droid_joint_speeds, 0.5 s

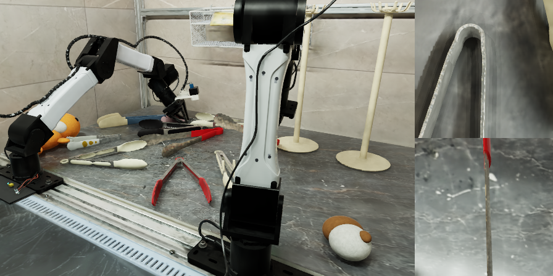R joints 16 100 78 -54 -4 5, 357 -193 104, 22 14 -97, 19 -98 -10, 4. L joints 1 148 129 -51 31 61, 571 225 18, 29 -52 -81, -90 -43 -5, 27. Camera -374 -458 372, 80 49 -34, 53 -85 0

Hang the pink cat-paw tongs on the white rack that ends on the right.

[-0.92, -0.32, -0.65, 0.45, -0.53, -0.90, 1.00, 0.00, 0.01, 0.03, -0.03, 0.00, 0.00, 0.72]
